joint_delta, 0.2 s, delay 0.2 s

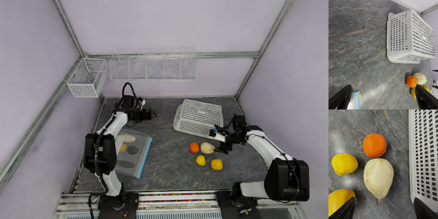R joints -3 79 53 -51 -27 -75, 268 -241 108, 22 45 -87, 95 -29 9, 87. L joints -7 102 78 -31 36 -14, 428 156 164, 38 -63 -67, -21 -77 60, 95. Camera -116 78 886, 64 -2 -77, -2 -100 0

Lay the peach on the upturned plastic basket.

R506508498481513496501 L500500500501500500501
